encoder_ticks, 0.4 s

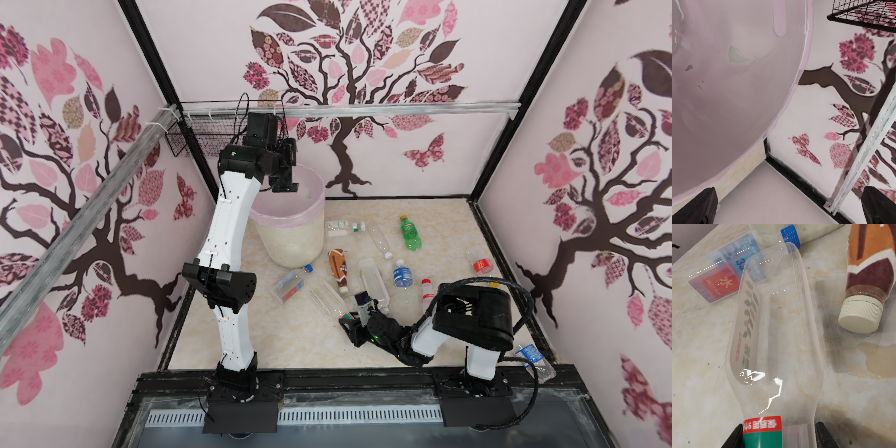R joints 69 105 19 56 17 33, 178 23 32, 57 68 -47, 58 -73 -35, 38. L joints -14 113 143 -70 7 -99, 473 166 396, 72 -29 -63, 66 -1 75, 86. Camera -153 53 868, 66 0 -75, -2 -100 -1
2833,3247,2269,2689,2236,2419,38,1894,3339,3680,1256,2131,926,86

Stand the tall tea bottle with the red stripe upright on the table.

2834,3111,2288,2510,2241,2423,33,1892,3340,3686,1255,2126,925,86
